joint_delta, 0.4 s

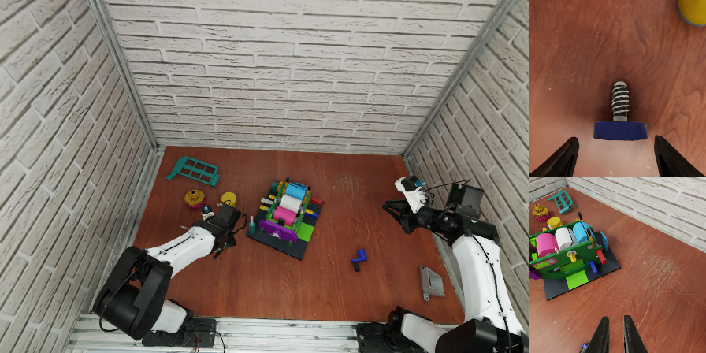R joints -20 65 59 -45 -47 -43, 305 -284 251, 64 54 -54, 64 -76 0, 15. L joints -25 82 39 -31 -18 -46, 267 238 47, 37 17 -91, 40 -92 -1, 69. Camera -111 93 905, 61 -2 -79, 2 -100 4

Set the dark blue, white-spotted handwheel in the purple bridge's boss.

R500500500500500500499 L521546484574518521501
